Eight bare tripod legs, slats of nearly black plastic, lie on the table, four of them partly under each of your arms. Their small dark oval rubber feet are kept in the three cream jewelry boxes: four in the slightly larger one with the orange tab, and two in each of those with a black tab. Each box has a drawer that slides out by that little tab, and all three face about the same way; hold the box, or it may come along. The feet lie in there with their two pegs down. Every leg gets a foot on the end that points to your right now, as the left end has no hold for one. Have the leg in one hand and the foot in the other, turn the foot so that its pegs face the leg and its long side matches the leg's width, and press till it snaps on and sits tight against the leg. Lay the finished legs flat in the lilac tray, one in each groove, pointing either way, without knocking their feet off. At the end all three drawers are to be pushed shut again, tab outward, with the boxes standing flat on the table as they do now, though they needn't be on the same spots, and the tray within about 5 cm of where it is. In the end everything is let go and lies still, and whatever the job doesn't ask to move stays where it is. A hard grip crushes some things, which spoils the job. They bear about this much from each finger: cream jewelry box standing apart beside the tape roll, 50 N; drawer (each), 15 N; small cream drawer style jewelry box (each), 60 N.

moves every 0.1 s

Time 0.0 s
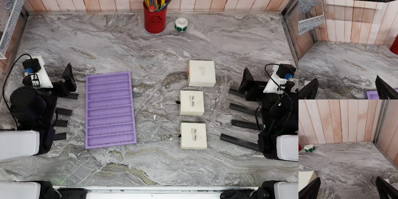C566 R581642342508514599599507491092 L421641343499514599600493502092

R495502501498500500460 L515503502498507500460
R489503502495500500460 L530505504496514501460
R489503502495500500460 L533505505496515501460
R489499504496501500473 L541504507496519501480
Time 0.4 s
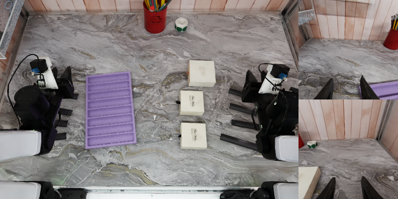C566 R577644341506519598600507493037 L428644343508518598599492494039

R490499505495502500483 L544502509497520502490
R491500505495502500500 L541501509497519502500
R491500505495502501500 L544504508496521502500
R491501504494503501500 L546506507495522503500
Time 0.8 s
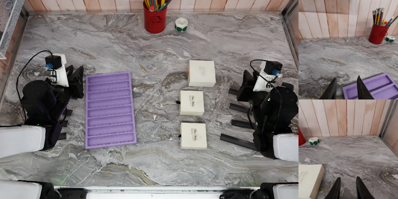C566 R573646342505525597600506493027 L440645344525522594597492476034

R491500504495502501500 L540505506496520503500
R491499504495502500500 L543506506496521503500
R491499504495503500500 L544507506496522504500
R492499504496503500500 L540505505497519504500
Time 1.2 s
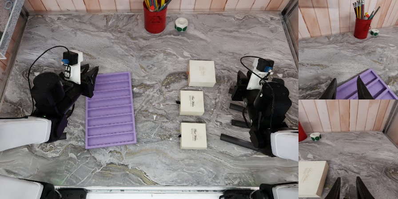C566 R568648343504531595600506494027 L452647346542527587591493458034

R491498504496503501500 L542505504497521504500
R491498505495503501500 L544506504496522504500
R492497505496502501500 L540506504496520503500
R491496505496502500500 L543506503496521503500
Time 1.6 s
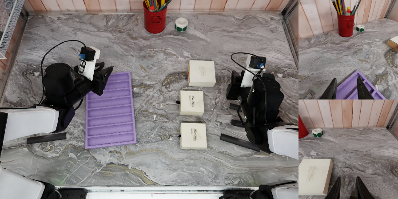C566 R565650344504537593600505494027 L464649347556531577582494443034

R490498504495503500500 L544508502496522504500
R490497504496503500500 L540507502496520503500
R490497505496503501500 L542507502497521504500
R491499504495503500500 L544508501497522505500
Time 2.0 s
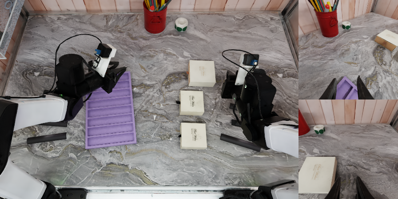C566 R561651345504542591600505494027 L476651348568536564570494429034

R492499504495503500500 L540507501498520505500
R490500504495502500500 L541508500498522505500
R489503504494502500500 L542510499497523505500
R491503503494502500500 L538509499497520505500
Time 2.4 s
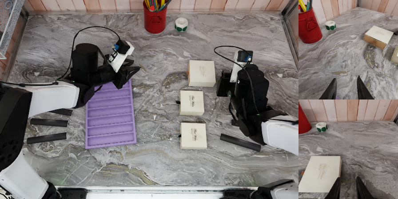C566 R556651346503547588600505494027 L488653350577540549556496417034

R490504503493502500500 L541509497497522505500
R490505503493503500500 L542510496497523505500
R491504503494503499500 L536509498497521504500
R490505503494502499500 L538511496497522505500
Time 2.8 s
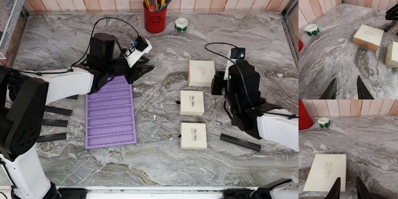C566 R553653346502552585600505494027 L500654351583545534539497408034

R490505503493502499500 L540512494496523506500
R491503504494502499500 L536510494497521505500
R489503504494502499500 L538511492497521505500
R490504503494503499500 L534513491496520505500
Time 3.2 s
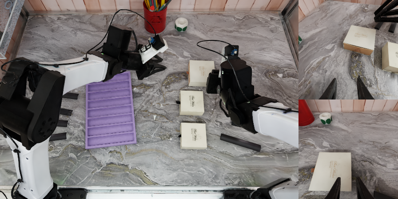C566 R549654347502557582600505494027 L512656352585549518522498402034

R490504503494503499500 L534512494496520505500
R494503502496503499500 L524511491496516504500
R496502502497503499500 L519511489496514503500
R497502502497503499500 L516510489496513503500
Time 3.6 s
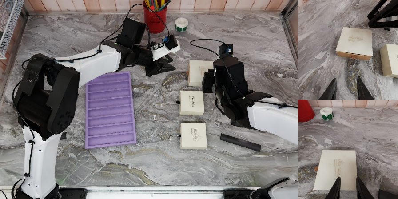C566 R546656347502561579600504494027 L519658352584553507509498400034

R496501503497502499500 L518508492497512502500
R496499503 L517507491497511502500
R497499503 L515506490496510501500
R497500503499502499500 L513506491496509501500
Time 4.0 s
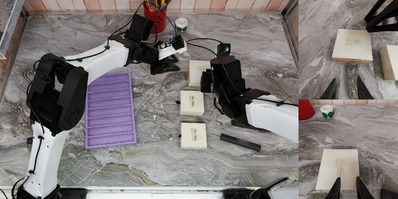C566 R545656347502563577600504494027 L523659352583555501503499400034

R497499503 L512505492497509500500
R497499504499502499500 L511506492497509500500
R497498504 L512505492497509500500
R498498504 L509504492497507500500
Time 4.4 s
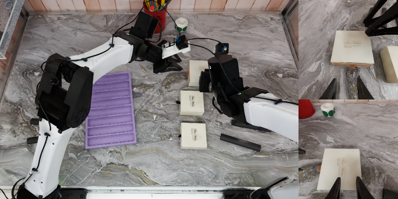C566 R544657347502564576600504493027 L526660352583556497497499400034

R499498503 L506504491496506499500
R500497503 L504504490496505499500
R500497504 L504502492497504499500
R500497503 L505502493497504498500
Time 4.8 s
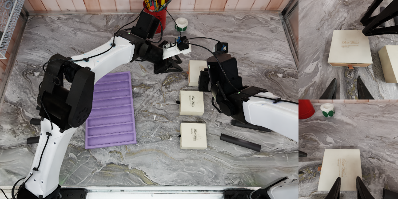C566 R544656348503564576600504493027 L526661351582557495495497400034

R500499502 L505501494498503498500
L504501495498503498500
L503501496
L502501498
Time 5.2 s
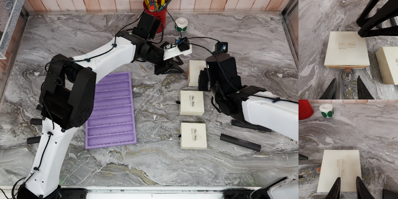C566 R544657348505564576600503492027 L527661350583556492493496400034

hold
hold
hold
hold
R499507504 L502506500
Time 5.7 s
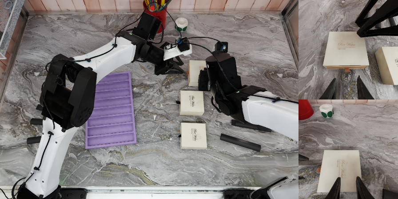C566 R544656348505564576600503492027 L527661350583555491492495400034

R499513508499498500500 L504511500
R498516510 L506515501
R498513509 L507517501
R497507509503498502500 L507515501
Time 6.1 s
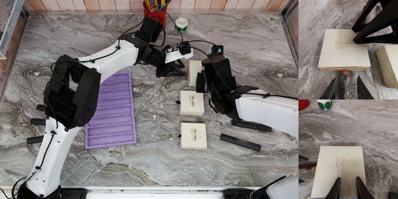C566 R543663349505567574600501492027 L529665349582556490491495401034

R498504508504498502500 L507511503501500500500
R499502506503498502500 L506506504
R500505503502498502500 L506504505
R501508501 L505503503
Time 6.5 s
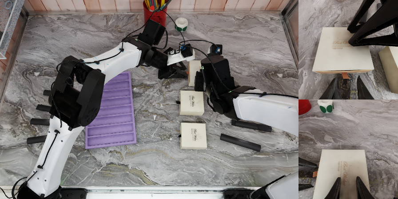C566 R542663351504565576600503492027 L531668349582556489490495401034

R502511500 L507503503
R503513498 L507503503
R503511497 L505502504
R503509497 L502502505
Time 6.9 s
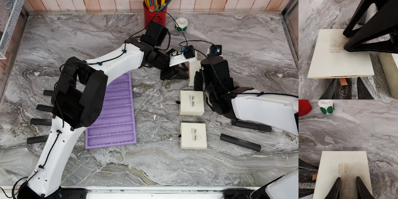C566 R542664352504563577600504492027 L533668348582555488489495401034

R504509496 L500500506501497500500
R504509495498498499500 L500500506501497500500
R504509495498498499500 L500501506501497501500
R504509495498498499500 L499501505
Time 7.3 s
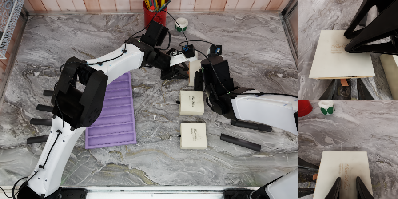C566 R542664352503563578600504493027 L533668348583555489490495401034

R504509495497498499500 L499502504
R503509494497499499500 L499502503
R503509494496500499500 L499502502
R503509494496500499500
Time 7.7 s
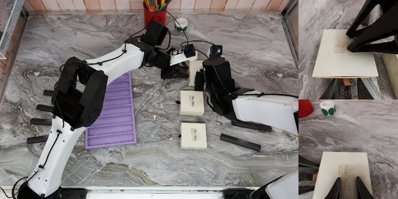C566 R542664352502562579600505494027 L533668349583556491491496400034

R503509494496500499500
R503509494496500499500
R503508494496500499500
R503508494496500499500 L500500499499500500475
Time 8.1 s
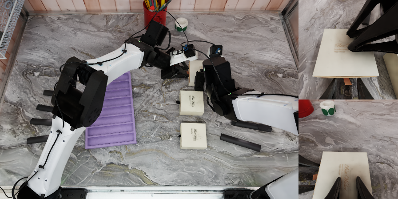C566 R542664352502562579600505494027 L533668349582556491492496400028

R503508494496501498500 L500500499499500500475
R503508494496501498500 L500500499499500500487
R503508494496500498500
R502508494496500499500
R503508494496500499500
R503508494496500499500
R503508494496500499500
R503508494497501498500
R503508494497501498500
R507508494496501499500 L490501499
R510508494496500499500 L480501500
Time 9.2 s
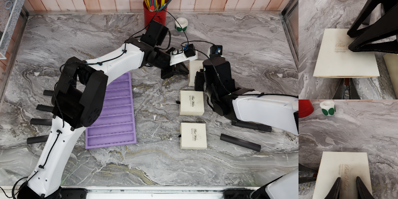C566 R542664352501562579600505494027 L533668350582556491492496400008

R510508494496500499500 L472501499
R509508493496501498500 L464501498
R508508493496501498500 L460500499
R508508493496501497500 L462500499
